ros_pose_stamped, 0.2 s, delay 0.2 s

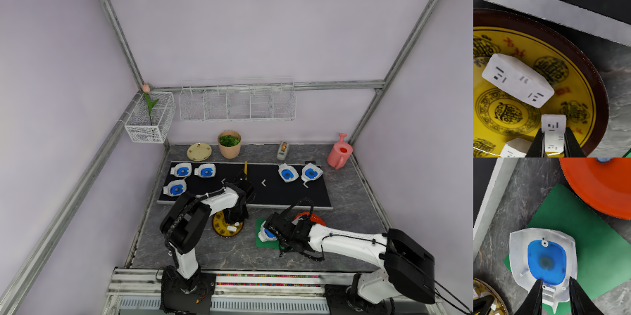R 203 -45 61, 43 9 -90, -70 -60 -40, 25. L 250 146 25, -2 0 -100, 29 -96 0, 18. Camera -100 89 894, 64 8 -76, 9 -100 -3
right_pose: {position: {x: 0.2026, y: -0.0447, z: 0.0609}, orientation: {x: -0.876, y: 0.427, z: -0.179, w: 0.138}}
right_gripper: {position: 0.0254}
left_pose: {position: {x: 0.2495, y: 0.1459, z: 0.0247}, orientation: {x: 0.989, y: 0.147, z: -0.009, w: 0.000}}
left_gripper: {position: 0.0176}

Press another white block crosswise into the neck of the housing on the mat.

right_pose: {position: {x: 0.2161, y: -0.0426, z: 0.0803}, orientation: {x: -0.948, y: 0.209, z: -0.176, w: 0.163}}
right_gripper: {position: 0.0206}
left_pose: {position: {x: 0.2517, y: 0.1451, z: 0.0771}, orientation: {x: 0.989, y: 0.147, z: -0.009, w: 0.000}}
left_gripper: {position: 0.0000}
